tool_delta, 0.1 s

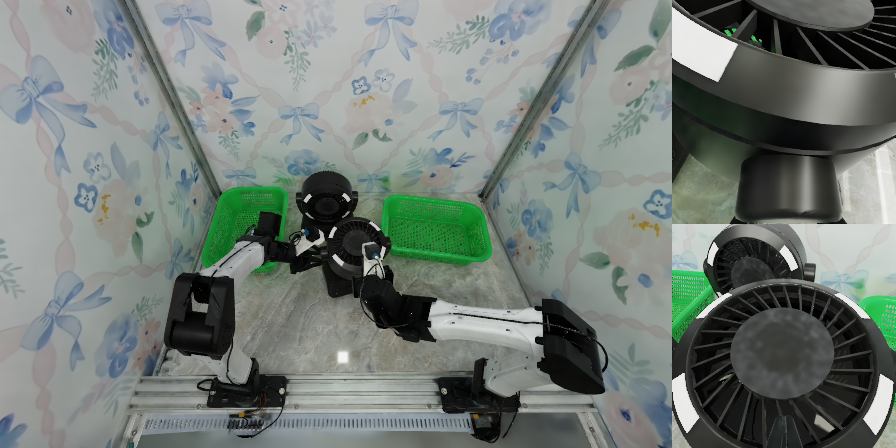R 79 660 393, -19 32 93, 98 -1 20, 0. L -45 723 450, 85 50 17, 19 0 -98, 35. Camera 882, 0 78 63, 100 0 0

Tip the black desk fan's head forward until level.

R460501504499500499500 L500500500500500500465
